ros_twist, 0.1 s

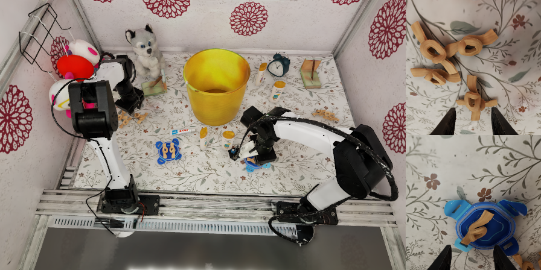R 181 -144 50, -2 -2 -100, 97 24 -2, 44. L 368 350 51, -1 0 -100, 90 -44 0, 39. Camera -190 34 873, 49 3 -87, 5 -100 -1

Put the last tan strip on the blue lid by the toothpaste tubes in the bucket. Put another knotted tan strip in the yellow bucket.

right_twist: {linear: {x: 0.001, y: -0.001, z: -0.050}, angular: {x: -0.04, y: -0.01, z: -0.06}}
right_gripper: {position: 0.043}
left_twist: {linear: {x: 0.003, y: -0.001, z: -0.049}, angular: {x: 0.00, y: 0.00, z: 0.00}}
left_gripper: {position: 0.040}
